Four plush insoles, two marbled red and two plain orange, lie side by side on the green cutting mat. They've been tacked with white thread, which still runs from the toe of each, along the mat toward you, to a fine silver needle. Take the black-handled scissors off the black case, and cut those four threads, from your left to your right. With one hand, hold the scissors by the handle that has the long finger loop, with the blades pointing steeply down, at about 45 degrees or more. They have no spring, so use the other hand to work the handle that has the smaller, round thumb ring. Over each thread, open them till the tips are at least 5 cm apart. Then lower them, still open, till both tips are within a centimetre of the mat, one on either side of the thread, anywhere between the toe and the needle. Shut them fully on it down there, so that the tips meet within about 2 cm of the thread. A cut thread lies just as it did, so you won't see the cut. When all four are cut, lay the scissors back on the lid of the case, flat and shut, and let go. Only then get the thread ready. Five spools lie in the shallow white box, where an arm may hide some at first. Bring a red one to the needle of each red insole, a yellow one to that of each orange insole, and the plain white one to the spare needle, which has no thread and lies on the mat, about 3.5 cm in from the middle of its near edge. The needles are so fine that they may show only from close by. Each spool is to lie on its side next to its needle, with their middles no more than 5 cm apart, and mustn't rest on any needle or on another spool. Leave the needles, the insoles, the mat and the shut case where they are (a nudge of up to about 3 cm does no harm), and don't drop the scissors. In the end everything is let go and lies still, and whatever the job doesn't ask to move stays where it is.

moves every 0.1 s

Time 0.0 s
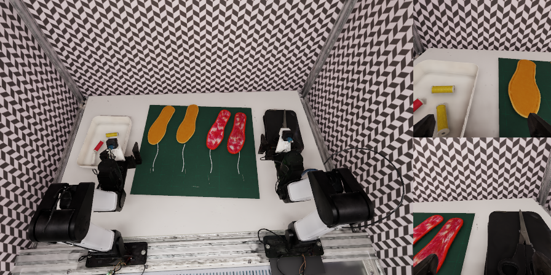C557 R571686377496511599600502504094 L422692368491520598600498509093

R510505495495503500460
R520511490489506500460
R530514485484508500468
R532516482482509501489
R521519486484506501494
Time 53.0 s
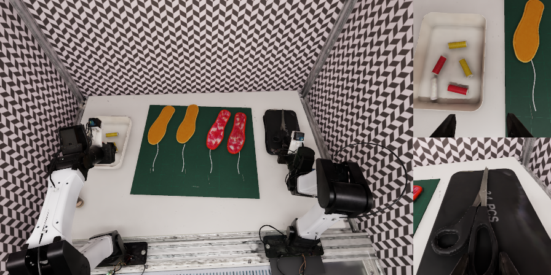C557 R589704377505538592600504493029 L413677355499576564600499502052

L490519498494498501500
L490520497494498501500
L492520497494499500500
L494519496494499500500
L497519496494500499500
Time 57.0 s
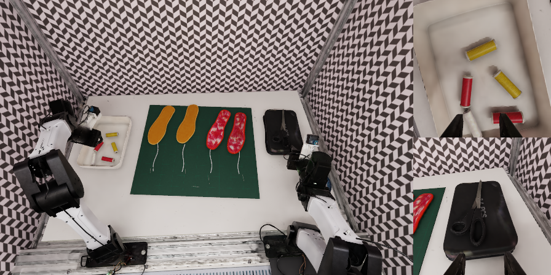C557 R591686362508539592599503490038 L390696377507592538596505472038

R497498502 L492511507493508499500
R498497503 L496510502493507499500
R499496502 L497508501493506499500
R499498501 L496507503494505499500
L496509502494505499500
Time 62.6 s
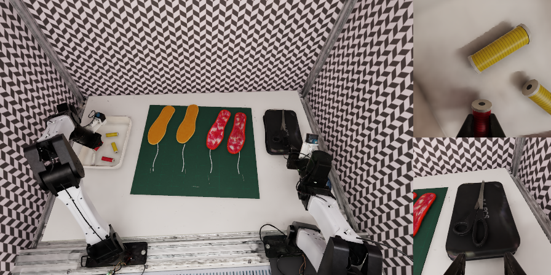C557 R590686362506539592600503492038 L385711381511596525592500460016

L517431497501499500490
L531445489501497500490
L542459485501496500490
L546473485501496500490
L544485484500494500490
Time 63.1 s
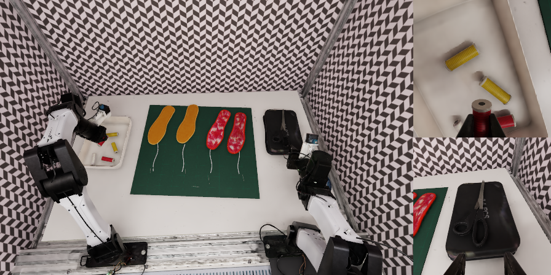C557 R590686362506539592600503492038 L399699378514596524592496462016

L539489487501493501490
L536488490503492502490
L536485493505492503490
L536483495506492503490
L534484495506492503490
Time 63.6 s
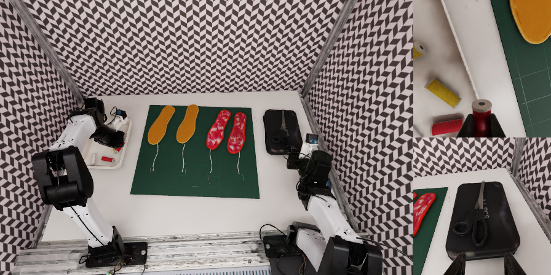C557 R590686362506539592600503492038 L417700372514597521594493467016

L534485495505491503490
L535487494505491503490
L535487494505491503490
L535487493505491502490
L535487494506491502490
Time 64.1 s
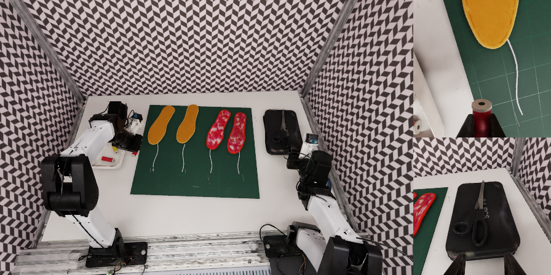C557 R590686362506539592600503492038 L434700368513597521596493473016

L533487495506491502490
L535487494506491502490
L535487495506490502490
L534487494506490502490
L535487494506490501490
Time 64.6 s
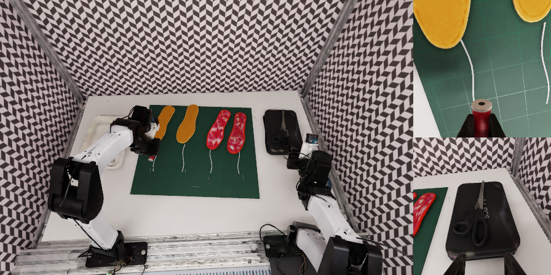C557 R590686362506539592600503492038 L451700363513597521597492478016

L535488494506490501490
L534488495506490501490
L535488495506490501490
L535489495506490501490
L535489497506490500490
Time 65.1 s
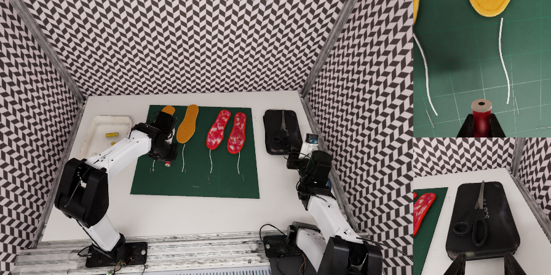C557 R590686362506539592600503492038 L468700357512597521598492484016

L536490499506490500490
L538490501506490500490
L538491502506490500490
L539491500506490500490
L538492499505490501490
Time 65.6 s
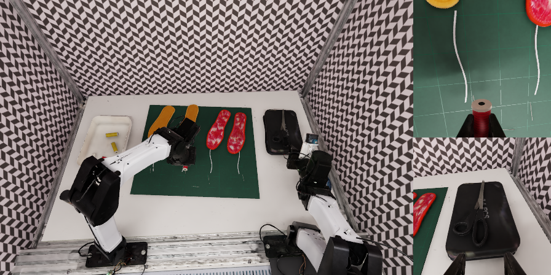C557 R590686362506539592600503492038 L485701354512597523599490491016

L537492499505490501490
L538492498505490501490
L537493496505490501490
L535493496504491501490
L536493495504491501490
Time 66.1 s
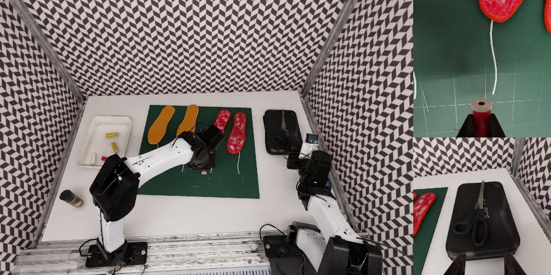C557 R590686362506539592600503492038 L503701350512596524599489497016

L536493495504491502490
L535493495504491502490
L536493494504491502490
L534494494504491502490
L533494494504491502490
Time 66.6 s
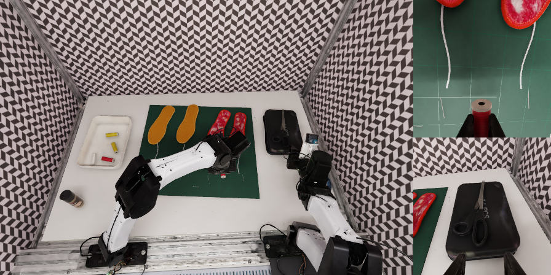C557 R590686362506539592600503492038 L521701346512596524599487504016

L533497493504491502490
L532500493504491503490
L528502494504492503490
L515509497504494503490
L503513501504495504490
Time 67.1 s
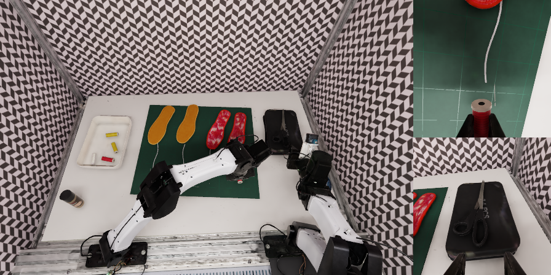C557 R590686362506539592600503492038 L535705342511596524598486510016

L496514505505496504490
L496515506505497503490
L497515506505498503490
L498512506505498502490
L500509507506499502490
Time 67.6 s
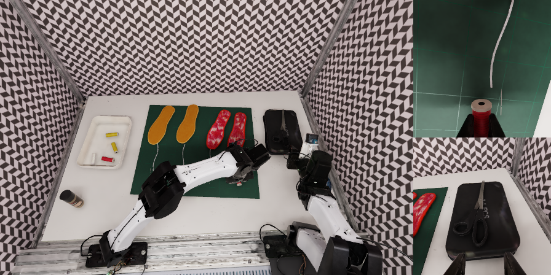C557 R590686362506539592600503492038 L534710342509597524598487512016

L499508507505499502490
L498508507505499502490
L497510506505499503490
L496508505505499503490
L497504506505499503490
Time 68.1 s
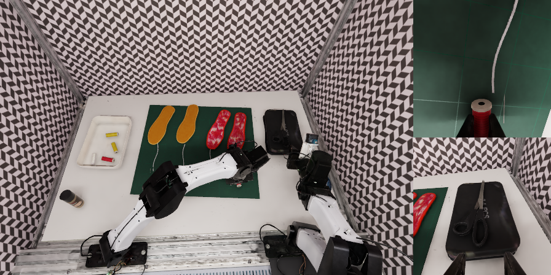C557 R590686362506539592600503492038 L534713342510597524598487513016

L497501506505499503490
L498500506505499502490
L498500506505499502490
L497499506505499502490
L497500505505499503490
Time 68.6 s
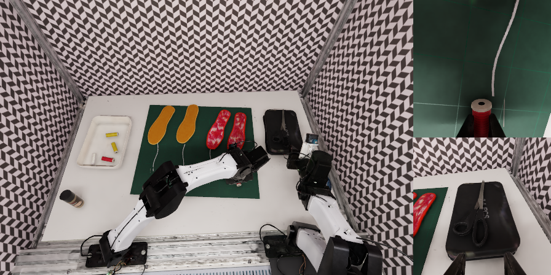C557 R590686362506539592600503492038 L534713343509596527598487513016

L497500503503500502490
hold
hold
hold
hold
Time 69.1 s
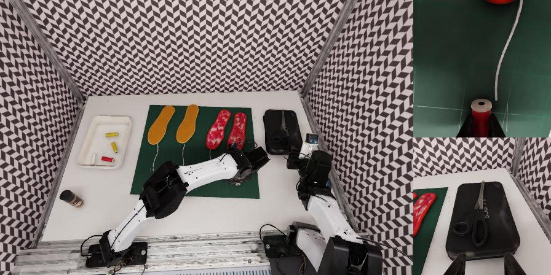C557 R590686362506539592600503492038 L533714344507595529598489513016

hold
L501500499500500500522
L501500499500500500522
L501500499500500500518
hold
hold
